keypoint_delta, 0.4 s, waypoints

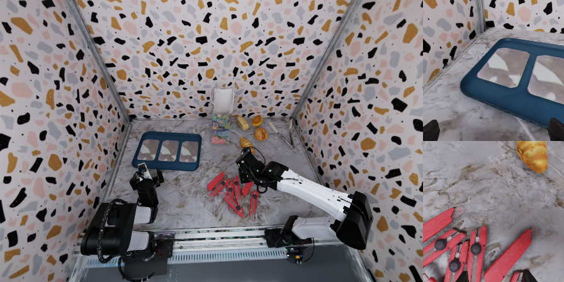R 182 729 393, -5 82 57, 98 -6 17, 46. L -304 788 413, -39 26 88, 92 4 39, 98. Camera 882, 2 79 62, 100 -3 0

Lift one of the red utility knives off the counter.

R445485485511532428504540416 L500500500
